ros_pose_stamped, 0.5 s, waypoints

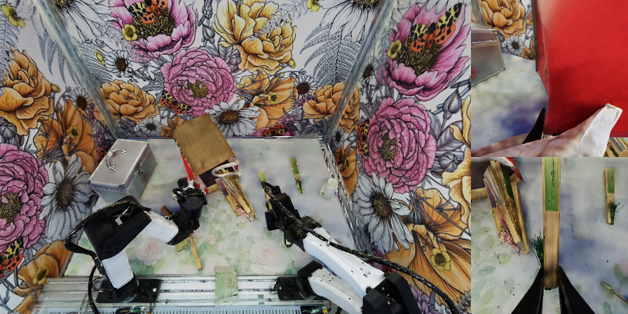R 243 -212 91, 62 10 -78, 18 -98 1, 20. L 360 111 113, 98 10 -18, 14 -97 21, 9. Camera -134 -59 878, 65 -1 -76, -1 -100 0
right_pose: {position: {x: 0.2427, y: -0.2119, z: 0.0912}, orientation: {x: -0.940, y: -0.086, z: -0.330, w: 0.024}}
right_gripper: {position: 0.0195}
left_pose: {position: {x: 0.3600, y: 0.1115, z: 0.1131}, orientation: {x: 0.760, y: 0.121, z: 0.638, w: 0.037}}
left_gripper: {position: 0.0094}

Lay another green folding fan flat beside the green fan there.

right_pose: {position: {x: 0.3032, y: -0.2490, z: 0.0965}, orientation: {x: -0.939, y: -0.072, z: -0.334, w: 0.025}}
right_gripper: {position: 0.0155}
left_pose: {position: {x: 0.3588, y: 0.1115, z: 0.1093}, orientation: {x: 0.766, y: 0.112, z: 0.633, w: 0.027}}
left_gripper: {position: 0.0000}
